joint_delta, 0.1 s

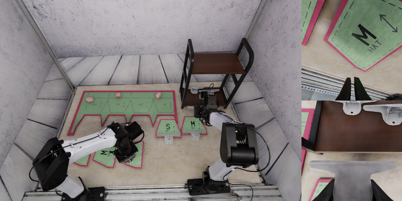R joints -7 91 48 -6 -2 -2, 401 -353 76, 65 -6 -76, -9 -100 0, 49. L joints -52 93 61 -61 11 -82, 139 76 68, -17 -9 -98, 50 -87 0, 4. Camera -135 -36 892, 62 -2 -79, -7 -100 -3

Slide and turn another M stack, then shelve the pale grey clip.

R500501501509503504486 L500500500500500500499
